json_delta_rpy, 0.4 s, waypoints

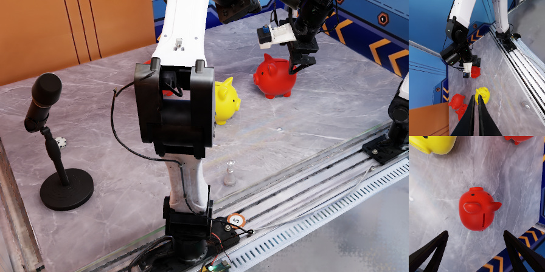R 303 -174 138, 39 3 -92, 86 -35 36, 94. L 180 51 375, 14 -79 -60, -82 25 -52, 7. Camera -416 520 712, 64 -39 -66, -52 -86 0

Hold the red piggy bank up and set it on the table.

{"right": {"position": {"x": 0.8, "y": -3.3, "z": -9.0}, "rotation": {"roll": -0.7, "pitch": 0.4, "yaw": 0.2}, "grip": 1.00}, "left": {"grip": 0.09}}
